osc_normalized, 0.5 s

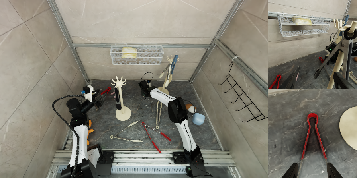R 523 -57 68, 61 -13 -78, -20 -98 1, 49. L 314 279 332, 82 -57 1, -57 -81 10, 62. Camera -114 72 885, 64 0 -77, 1 -100 1

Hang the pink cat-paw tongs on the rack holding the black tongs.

[0.000, 0.000, 0.000, 0.000, 0.000, 0.000, -0.05, 0.415, 0.080, -0.178, 0.094, 0.210, 0.050, -0.31]
